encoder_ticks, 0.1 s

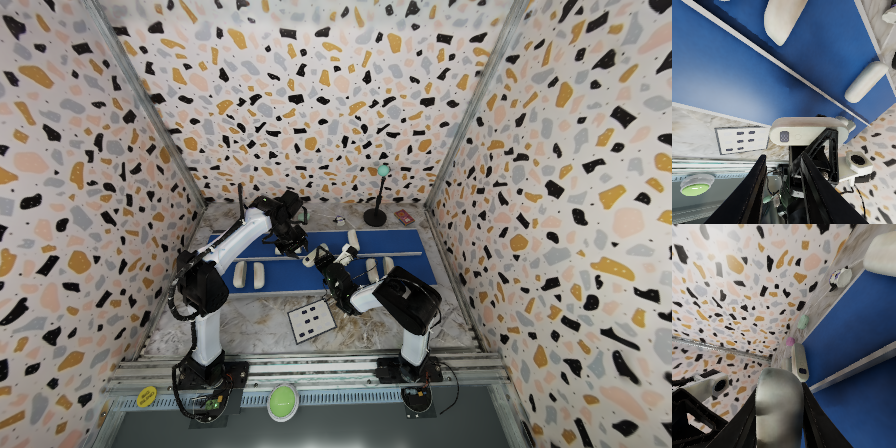R joints 47 105 38 58 27 73, 366 -25 138, 94 32 -13, 1 -39 -92, 36. L joints -31 115 113 -78 17 -66, 333 47 182, 0 -34 -94, 55 -78 29, 33. Camera -139 -40 873, 66 -4 -75, -3 -100 3
2588,3246,2477,2704,2358,2874,36,1696,3360,3335,1164,2238,1293,33

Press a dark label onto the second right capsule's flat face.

2531,3203,2489,2572,2246,2821,19,1743,3295,3247,1183,2155,1429,34
